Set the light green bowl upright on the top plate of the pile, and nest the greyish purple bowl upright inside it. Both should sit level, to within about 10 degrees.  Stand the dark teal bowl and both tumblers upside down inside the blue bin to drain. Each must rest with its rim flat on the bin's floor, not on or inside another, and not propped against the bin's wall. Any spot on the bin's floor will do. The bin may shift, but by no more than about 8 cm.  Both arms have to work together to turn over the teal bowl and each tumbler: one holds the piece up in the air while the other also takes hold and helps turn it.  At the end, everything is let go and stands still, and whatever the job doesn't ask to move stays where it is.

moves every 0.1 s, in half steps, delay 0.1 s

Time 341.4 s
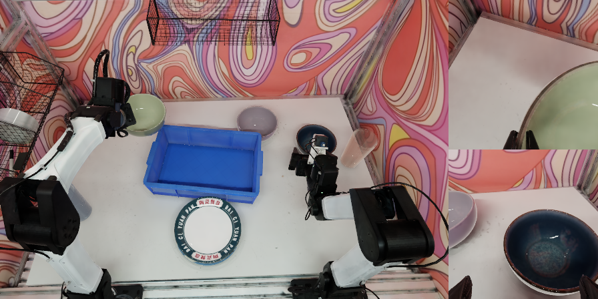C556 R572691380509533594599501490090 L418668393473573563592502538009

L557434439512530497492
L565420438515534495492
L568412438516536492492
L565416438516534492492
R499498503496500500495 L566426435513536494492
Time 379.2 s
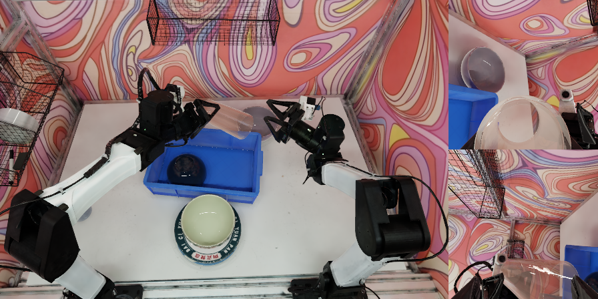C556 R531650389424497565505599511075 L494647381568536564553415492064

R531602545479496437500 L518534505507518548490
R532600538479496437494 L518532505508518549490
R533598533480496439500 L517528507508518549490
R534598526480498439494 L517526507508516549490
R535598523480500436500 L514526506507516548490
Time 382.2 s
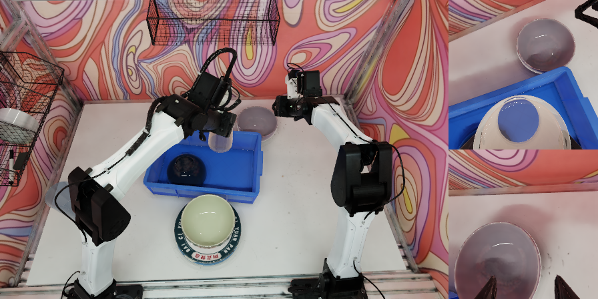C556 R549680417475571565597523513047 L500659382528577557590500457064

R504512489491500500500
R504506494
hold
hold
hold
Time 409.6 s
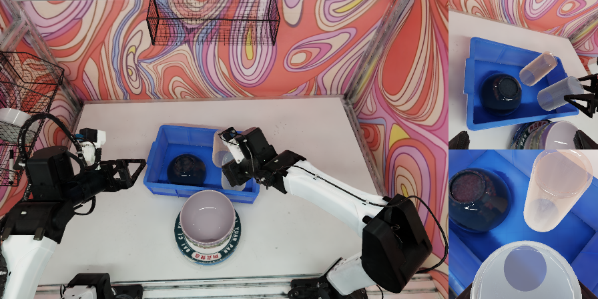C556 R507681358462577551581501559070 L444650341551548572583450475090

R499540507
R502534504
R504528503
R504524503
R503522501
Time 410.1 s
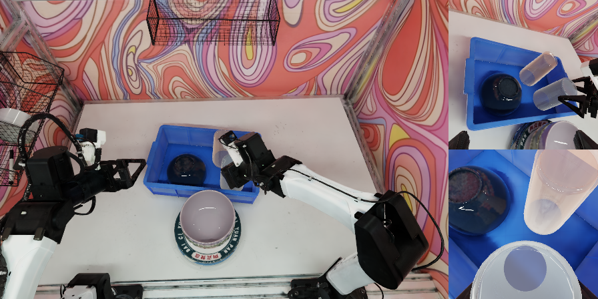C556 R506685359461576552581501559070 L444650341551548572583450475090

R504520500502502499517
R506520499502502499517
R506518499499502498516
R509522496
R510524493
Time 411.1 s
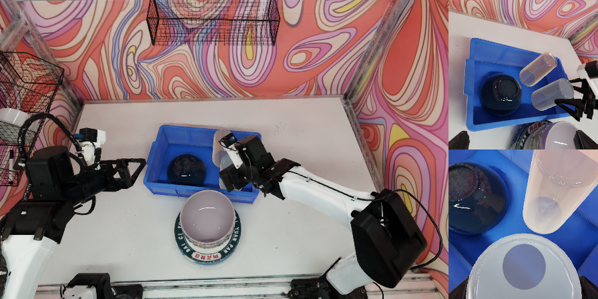C556 R507688359462576552581500559086 L444650341551548572583450475090

R539392452
R558392463506504504500
R572410479509508505500
R587440487505510502500
R566470490
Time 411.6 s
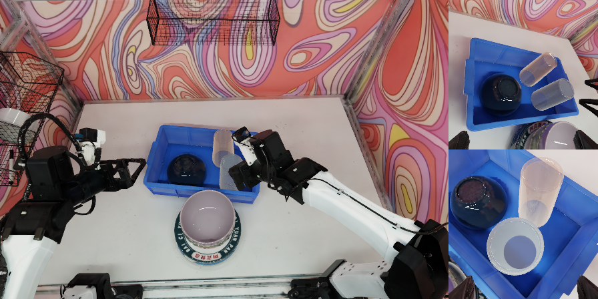C556 R515672354461573557583501556086 L444650341551548572583450475090

R566484486501502497500
R568488485502500499500
R582482485505502502500
R565476489506500504500
R558474488506498504500
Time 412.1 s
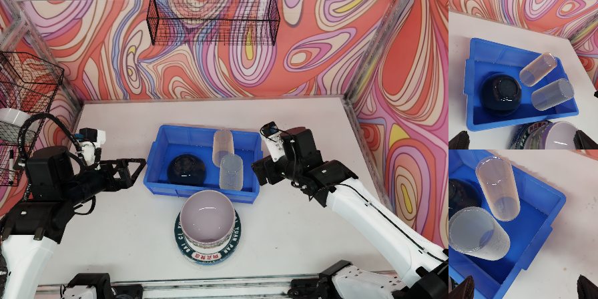C556 R532668356467571563588499547086 L444650341551548572583450475090

R554480487505496502500
R554484487505498502500
R549484487505498502500
R533484486504494503500
R518488487504492503500
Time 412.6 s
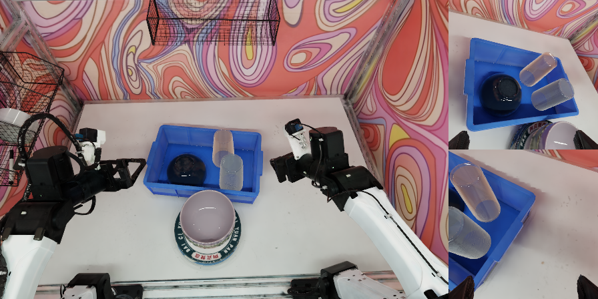C556 R544664356469567568591499542086 L444650341551548572583450475090

R511488486504494503500
R509488487504496505500
R513484489506498504500
R514482493507500505500
R511480495509500505500
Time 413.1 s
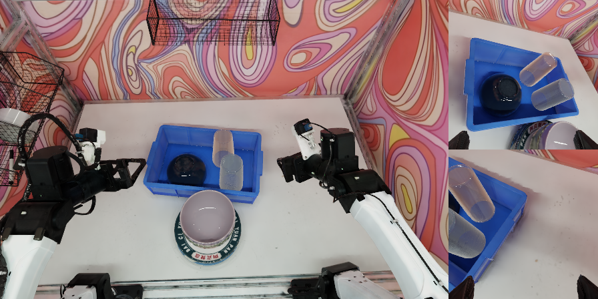C556 R548664356470566569592500540086 L444650341551548572583450475090

R510478497509500505500
R508476498511500504500
R504478498509498505500
R501480497508496503500
R498484496506496504500
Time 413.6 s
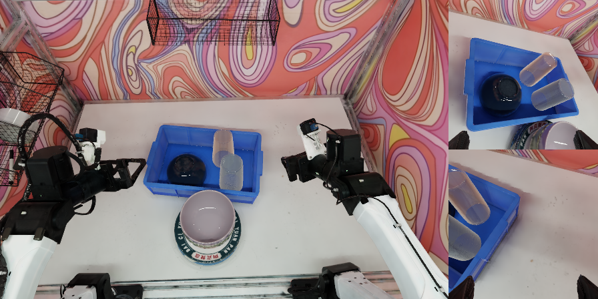C556 R551663356471564571593500537086 L444650341551548572583450475090

R496484495506496504500
R496484495506496504500
R496484495506496504500
R496486497505496502500
R497492499
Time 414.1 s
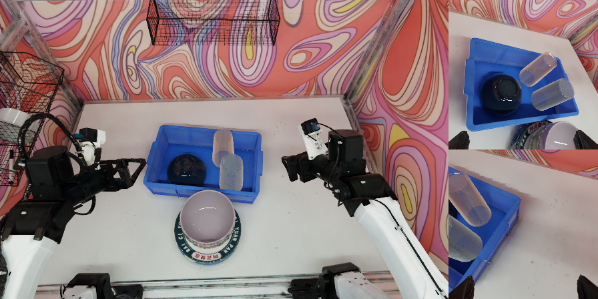C556 R551661356470562572593500538086 L444650341551548572583450475090

hold
hold
hold
hold
hold
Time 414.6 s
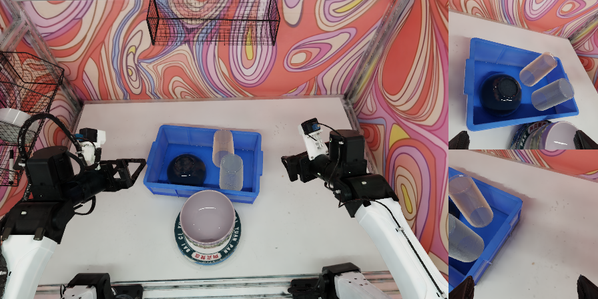C556 R550661356469562572592500539086 L444650341551548572583450475090

hold
hold
hold
hold
hold
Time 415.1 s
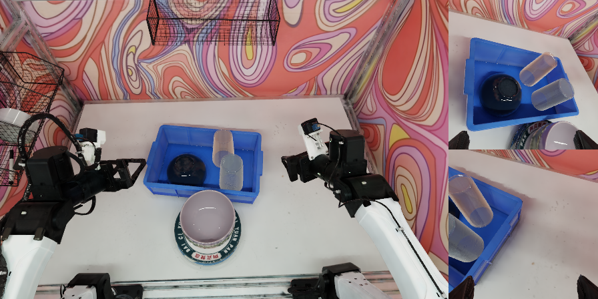C556 R550661356469562572592500539086 L444650341551548572583450475090

hold
hold
hold
hold
hold
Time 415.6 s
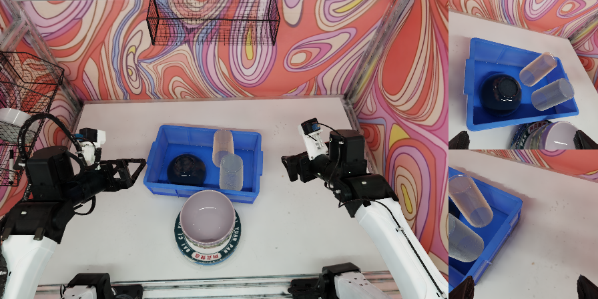C556 R550661356469562572592500539086 L444650341551548572583450475090

done
